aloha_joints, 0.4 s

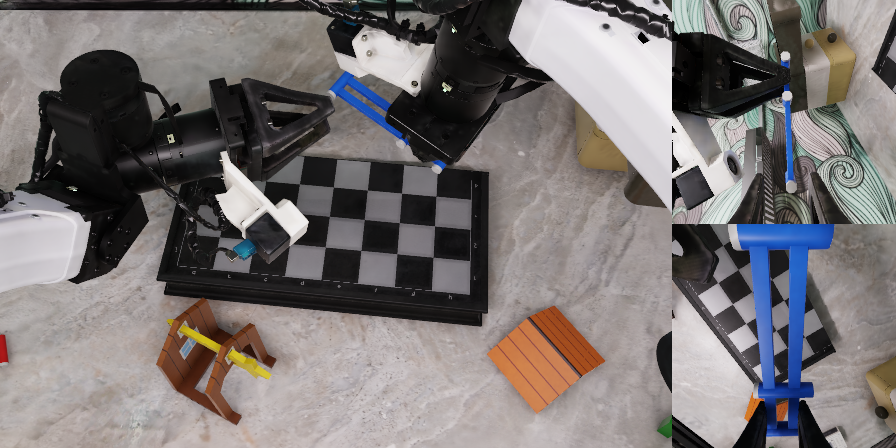R joints 31 115 120 -84 0 -24, 358 -87 217, 18 10 -98, 81 -58 9, 21. L joints -22 101 51 44 47 107, 376 15 227, 34 -94 -6, 19 13 -97, 30. Camera -24 -11 731, 50 1 -87, 1 -100 -1
[-0.386, 1.762, 0.884, 0.773, 0.827, 1.865, 0.32, 0.532, 2.011, 2.098, -1.458, -0.001, -0.411, 0.23]

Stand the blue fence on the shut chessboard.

[-0.398, 1.769, 0.906, 0.743, 0.842, 1.882, 0.33, 0.525, 2.033, 2.145, -1.479, -0.023, -0.393, 0.00]
